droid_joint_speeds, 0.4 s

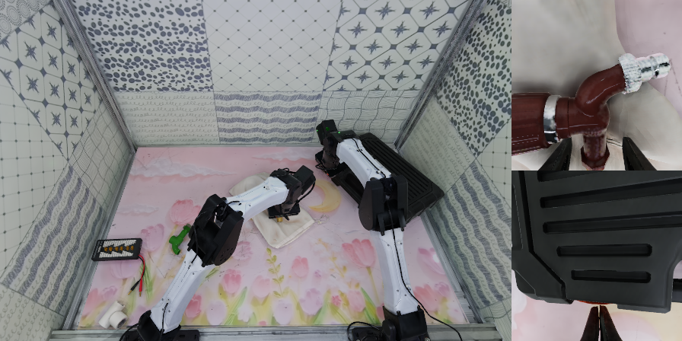R joints 11 143 133 -62 13 72, 553 -227 66, 32 -16 -93, -86 -47 -21, 0. L joints -46 139 119 -60 -16 -53, 391 -33 40, 30 5 -95, 14 -99 -1, 46. Camera -126 59 883, 64 -1 -77, -2 -100 0

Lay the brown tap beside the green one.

[0.00, 0.00, 0.00, 0.00, 0.00, 0.00, 1.00, 0.00, 0.00, 0.00, 0.00, -0.01, 0.00, 0.47]
